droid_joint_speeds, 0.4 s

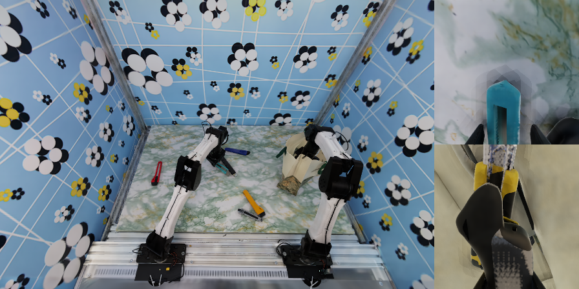R joints -9 121 106 -77 0 45, 395 -367 90, -4 1 -100, -81 -59 3, 31. L joints -26 153 146 -82 1 -77, 458 82 18, 1 -1 -100, 78 -63 1, 42. Camera -120 71 885, 64 0 -77, 1 -100 0

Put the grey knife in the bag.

[0.01, 0.01, -0.03, 0.02, 0.00, -0.08, 0.81, 0.00, 0.00, 0.01, -0.01, 0.00, 0.00, 0.54]
